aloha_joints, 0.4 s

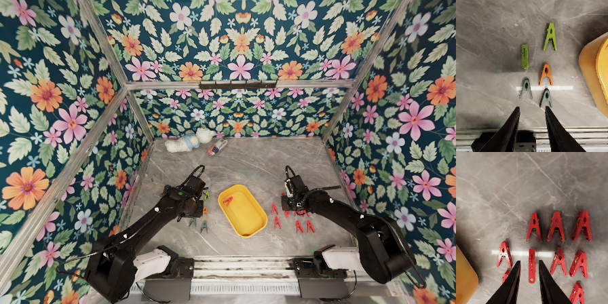R joints 21 77 38 -31 4 19, 257 -221 53, 32 5 -94, 2 -100 -4, 28. L joints -29 69 46 -56 -5 -26, 203 215 103, 19 -1 -98, -2 -100 0, 37. Camera -109 54 904, 63 1 -77, 0 -100 -1
[-0.498, 1.198, 0.796, -0.974, -0.079, -0.456, 0.40, 0.366, 1.348, 0.658, -0.547, 0.073, 0.337, 0.30]

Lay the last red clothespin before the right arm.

[-0.498, 1.198, 0.796, -0.974, -0.079, -0.456, 0.41, 0.566, 1.406, 0.843, -0.692, 0.140, 0.725, 0.30]
